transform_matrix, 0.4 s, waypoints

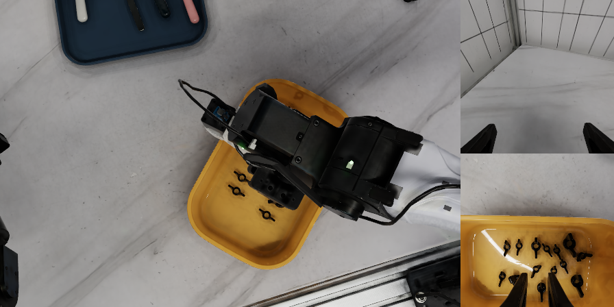R 237 -59 85, 24 23 -94, 70 -71 0, 24. L 395 349 99, 89 33 -32, 35 -94 3, 92. Camera 156 8 772, 14 -3 -99, -29 -96 -1
right matrix: 0.670 0.703 0.241 0.237 0.663 -0.712 0.232 -0.059 0.334 0.004 -0.942 0.085; gripper: 0.024
left matrix: 0.293 0.353 0.889 0.395 0.139 -0.935 0.325 0.349 0.946 0.028 -0.323 0.099; gripper: 0.092

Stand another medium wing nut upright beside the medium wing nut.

right matrix: 0.668 0.704 0.241 0.237 0.663 -0.710 0.236 -0.057 0.338 0.002 -0.941 0.027
left matrix: 0.292 0.353 0.889 0.395 0.139 -0.935 0.326 0.349 0.946 0.029 -0.322 0.099
